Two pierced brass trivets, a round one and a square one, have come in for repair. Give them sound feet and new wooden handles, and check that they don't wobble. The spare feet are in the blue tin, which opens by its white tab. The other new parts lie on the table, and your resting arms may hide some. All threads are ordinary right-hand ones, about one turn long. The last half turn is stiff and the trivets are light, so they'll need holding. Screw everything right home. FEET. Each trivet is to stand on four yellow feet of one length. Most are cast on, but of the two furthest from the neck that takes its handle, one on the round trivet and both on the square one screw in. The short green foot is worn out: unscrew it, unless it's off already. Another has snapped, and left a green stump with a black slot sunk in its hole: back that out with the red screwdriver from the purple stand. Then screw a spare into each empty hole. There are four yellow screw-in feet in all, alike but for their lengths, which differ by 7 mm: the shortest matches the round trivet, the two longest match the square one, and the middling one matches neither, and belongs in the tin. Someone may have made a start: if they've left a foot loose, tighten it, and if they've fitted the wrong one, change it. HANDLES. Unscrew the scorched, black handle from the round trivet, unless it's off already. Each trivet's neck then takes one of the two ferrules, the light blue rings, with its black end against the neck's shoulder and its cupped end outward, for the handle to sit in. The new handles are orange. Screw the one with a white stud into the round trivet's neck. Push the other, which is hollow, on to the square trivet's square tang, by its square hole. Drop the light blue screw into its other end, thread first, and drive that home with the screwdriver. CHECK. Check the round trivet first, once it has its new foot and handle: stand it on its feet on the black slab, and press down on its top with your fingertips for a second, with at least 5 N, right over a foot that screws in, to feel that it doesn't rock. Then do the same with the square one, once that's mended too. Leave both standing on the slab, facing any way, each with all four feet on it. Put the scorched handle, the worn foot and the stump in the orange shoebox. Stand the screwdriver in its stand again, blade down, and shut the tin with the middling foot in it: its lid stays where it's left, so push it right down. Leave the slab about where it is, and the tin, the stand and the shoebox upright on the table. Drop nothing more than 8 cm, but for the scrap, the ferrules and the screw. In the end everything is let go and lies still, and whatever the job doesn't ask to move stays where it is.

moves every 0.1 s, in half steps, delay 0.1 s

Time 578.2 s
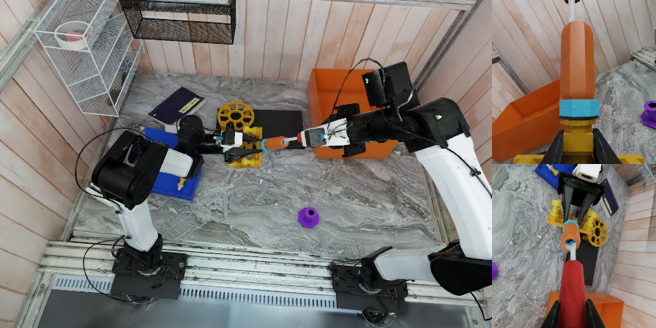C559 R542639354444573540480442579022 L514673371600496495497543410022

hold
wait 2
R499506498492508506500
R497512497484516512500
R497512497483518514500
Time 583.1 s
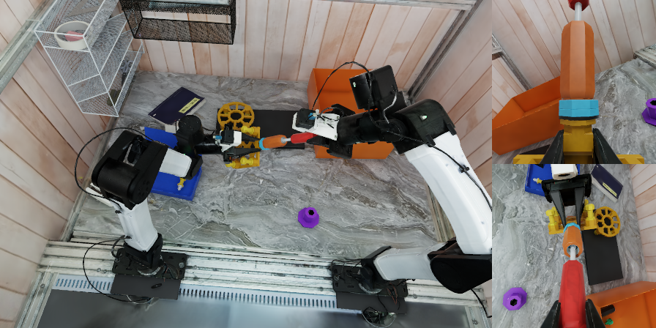C559 R539643355447576538528473592022 L513674372600497497499542409022

R491504487398626556500 L504492495
R491504489398626562500 L504492495
R491504489400628564500 L504492495
R493504490399626566500 L504492495
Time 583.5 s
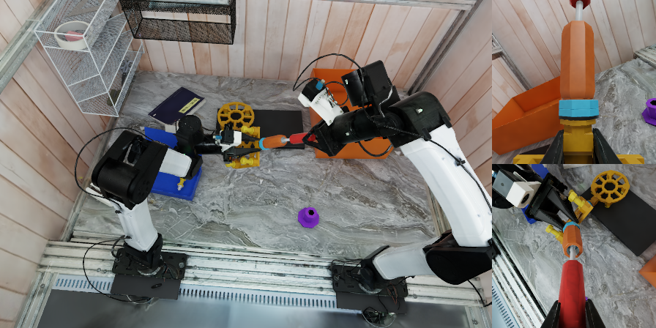C559 R538643354448578535576524560022 L513674372600497497499542409022

R492502491399626568500 L504492495
R492502493399626568500 L503492497
R491502495400626571500 L501492496
R490502499400626571500 L501494498
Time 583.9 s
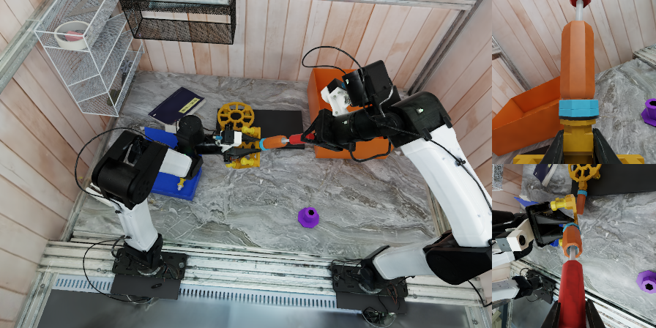C559 R537642354445576533579561490022 L513674372600497496498542409022

R491502502400626571500 L500494500
R492500506400626571500 L499492502
R491502508400626571500 L499494502
R494502507426590553500 L499494502
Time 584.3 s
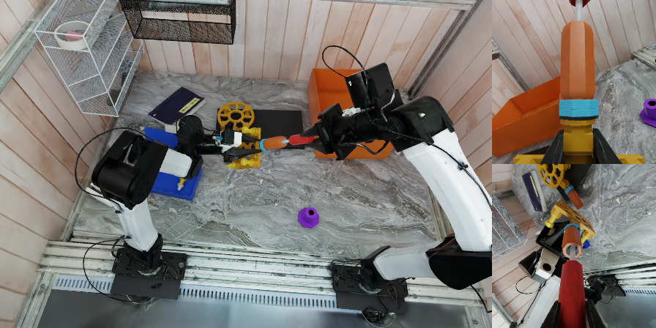C559 R536641354442573535531560426022 L513674372600497496497542409022

R494504505452556534500 L499494502
R494506505473528519500 L499494502
R495506503484516512500 L499494502
R495508503487510509500 L499494502
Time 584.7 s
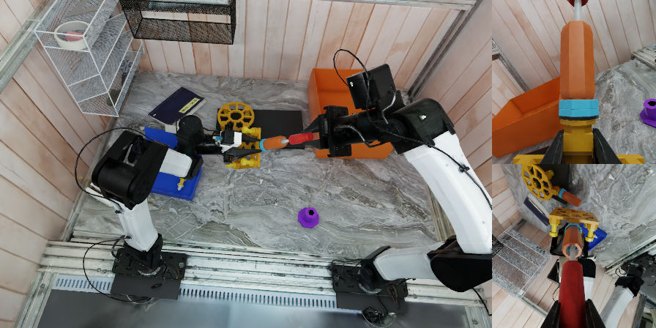C559 R536641354441572536507549413022 L513674371600497496497542409022

R495508503490506507500 L501494502
R495508503492506506500 L501494502
R495508503492504506500 L501494502
R495508503492504506500 L501494502
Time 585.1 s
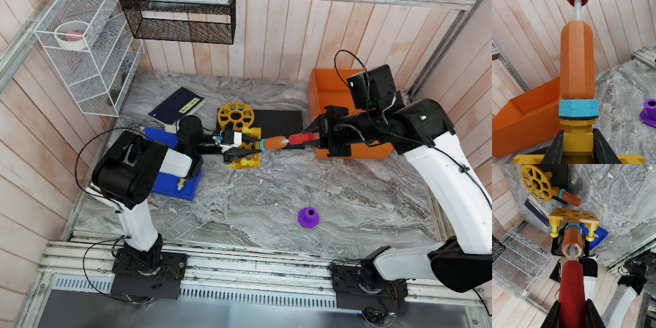C559 R536641354441572537505549413022 L513674371600497496497542409022

R495508503493504504500 L501496502
R495508503493504504500 L499496502
R495508503493504504500 L499496502
R495508503493504504500 L499496502
R505504506499492504500 L501496502
R511502505505484504500 L499496502
R513500504508478502500
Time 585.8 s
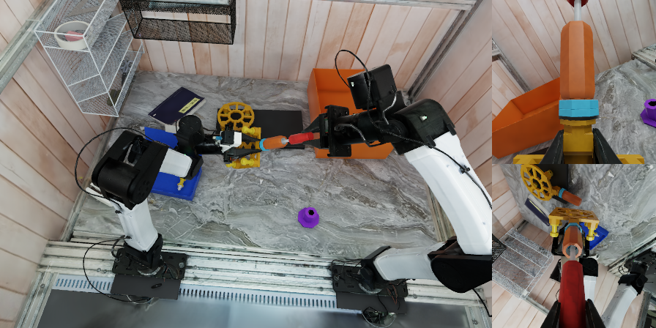C559 R537641354439571536506549413022 L514673372600496496498543410022

R516494496506482500500
R522488490504490499500 L499508498
R519492491501494496500 L499512496493502502500
R517494491 L499514498493502504500
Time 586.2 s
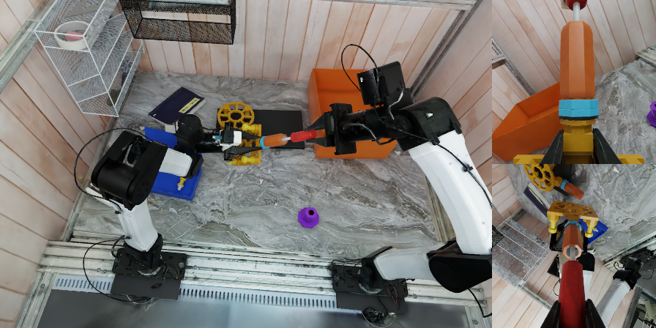C559 R538639354435569533512552415022 L514671372600495496499546411022

R514496494 L498516499493500504500
R514498496 L497518503491500503500
R513498498 L497518503491498503500
R513498498 L497518503491498503500
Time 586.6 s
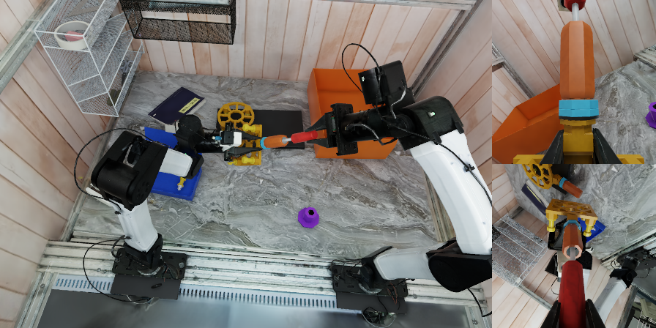C559 R538639354435569532513552416022 L514671371600495495498547412022

R513498498 L496518505491498503500
R511498497 L498518506491498503500
R509496498 L498516506491498503500
R508496500 L498516506491496503500
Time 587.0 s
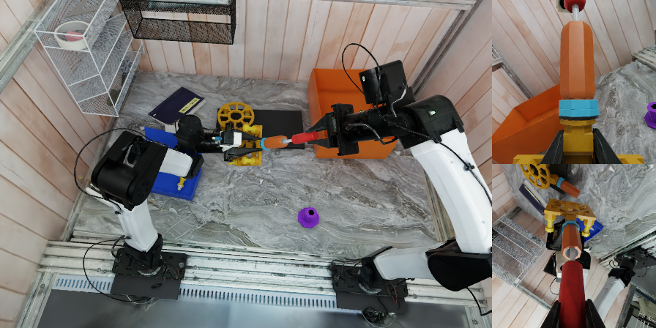C559 R538639353435569531514551415022 L514671371600495494497547412022

R508496500 L496516507493496504500
R506496500 L496514507493496504500
R506494502 L496512505495498503500
R504494501 L497510503
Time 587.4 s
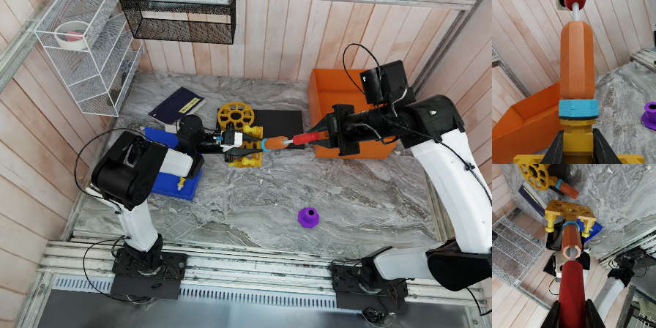C559 R539639353436570531514550415022 L514672370600496494496544410022

R502494501 L497508503
R500496500 L497506503
R500496500 L497506503
R500496500 L497506503
R500496500 L497506503
R500496500 L499504502
R500496500 L499504502
hold
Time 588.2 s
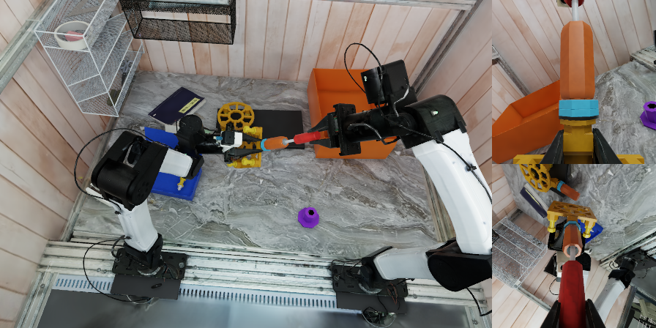C559 R540639353436570532513551415022 L514673371600496494496544410022

hold
hold
hold
hold
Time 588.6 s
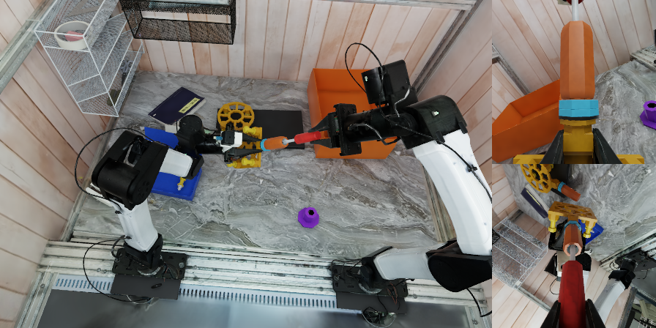C559 R540639353437570532513551415022 L514673371600496494496543410022

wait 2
R497502495527468485500
R500504492556438466500
R501506488579412450500
R504510487590398441500
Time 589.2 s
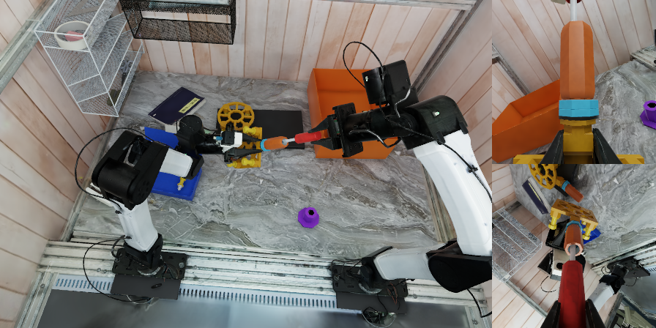C559 R540638353437570533535564431022 L514673371600496495497544410022

R505516489594392436500
R507520492595388432500
R506520495596386430500
R505518497596384430500
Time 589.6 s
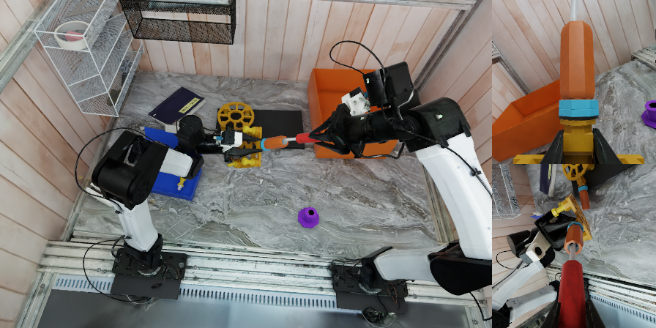C559 R541639352439572534575566493022 L514673371600496495497544410022

R504516499596384430500
R506514502598384431500
R503512505598382431500
R503510505598382431500
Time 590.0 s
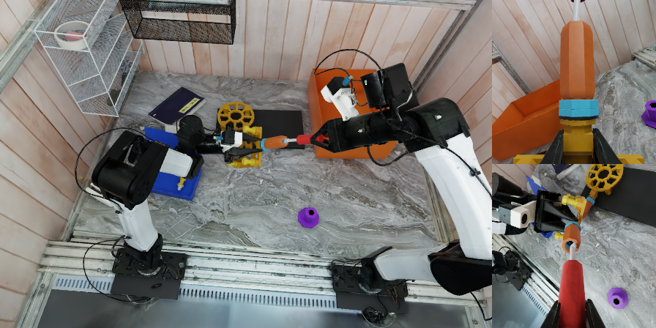C559 R542640352443574535575528560022 L514673371600496495497544410022

R498506506597382433500
R496506507597382433500
R494504507596382435500
R493504508596382435500
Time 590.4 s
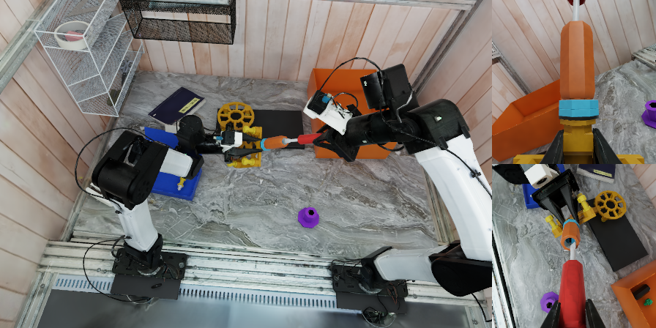C559 R543640353446574539530473592022 L514673371600496495497544410022

R494504505569414451500
R493506502543446469500
R494508500520472483500
R494508498509484492500
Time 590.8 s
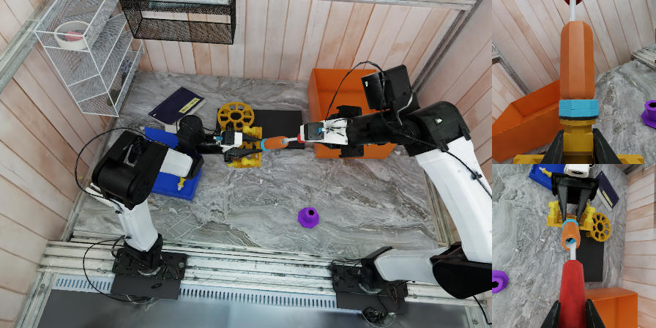C559 R543640354446573541491446583022 L514673371600496495497544410022

R494510498504492495500
R494510498501494498500
R494508498
R497506497
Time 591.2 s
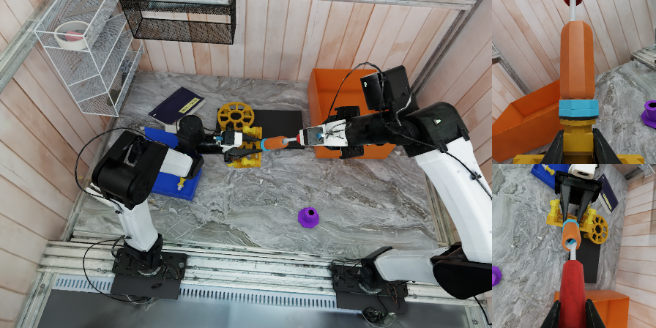C559 R542640354445573542487443581022 L514673371600496495497544410022

R497506497
R497506497
R499504498
R499504496
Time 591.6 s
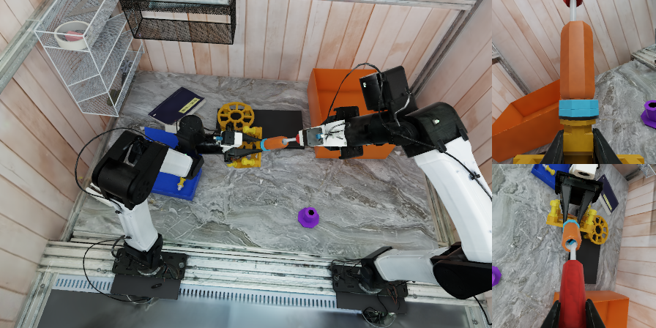C559 R542641354445573541486444581022 L514673371600496495497544410022

R499504496
R499504498
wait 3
R499504498
R495506496496500501500
R495504496
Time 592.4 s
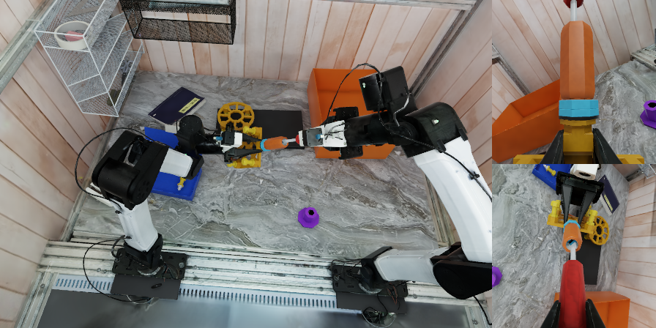C559 R542641353445573540486444582022 L514673371600496494497544410022

R497502497
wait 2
R496504501499498502500
R495506503
R493510504
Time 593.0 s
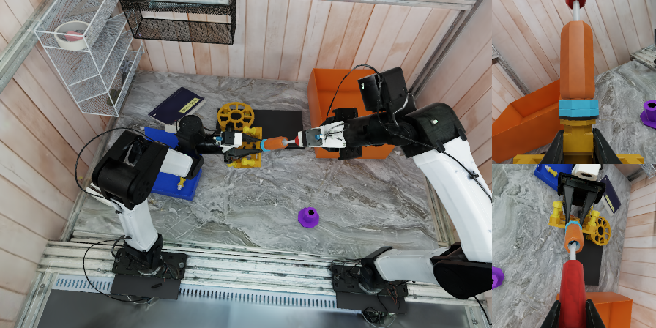C559 R541642353445573539486445582022 L514673371600496494496544410022

R491512508499498502500
R491514510
R491516510
R491512508
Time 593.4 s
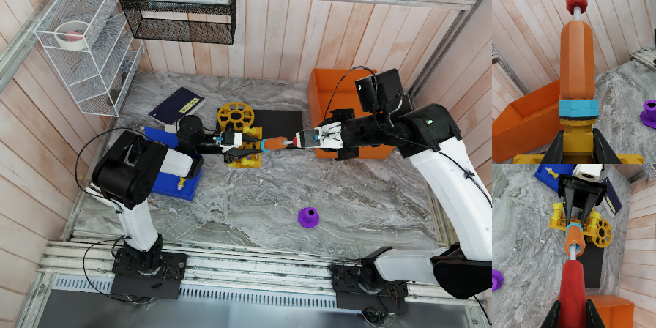C559 R540643354444573539486445583022 L514674371600497494496543410022

R494508507 L499496502
R494506505 L501492502
R495506503 L501492502
R495506503 L501492502
R495506503 L501492502
R495506503 L501494502
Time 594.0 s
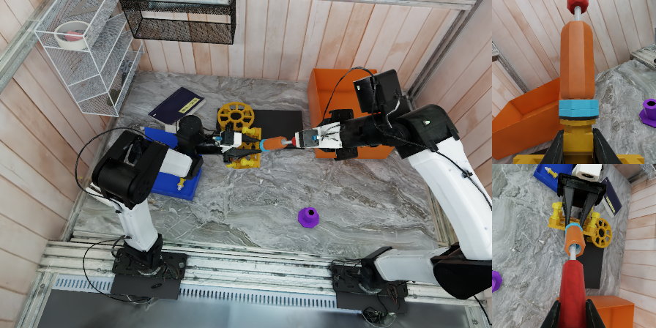C559 R540644354444573539487445582022 L513674371600497495497543410022

R495506503 L502494501
R496506501 L502494499
R496504499 L502494499
R496504499 L502494499
